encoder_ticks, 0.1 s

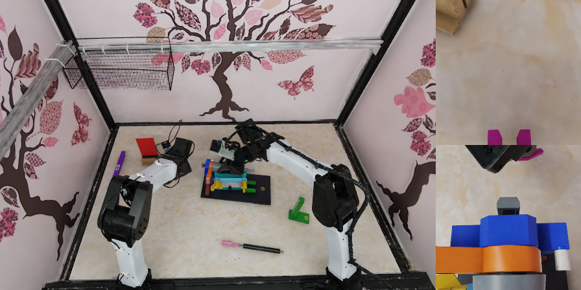R joints 31 120 102 -41 -32 -40, 390 40 142, 9 68 -73, 99 -15 -1, 33. L joints -18 108 71 -26 -18 -39, 436 225 58, 51 18 -84, 43 -90 6, 13. Camera -126 64 894, 64 -1 -77, -3 -100 0
2406,3412,3207,1581,1682,1588,33,1847,3281,2859,1750,1840,1606,13

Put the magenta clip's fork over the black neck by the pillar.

2406,3412,3207,1581,1682,1588,0,1919,3261,2969,1573,2016,1578,0
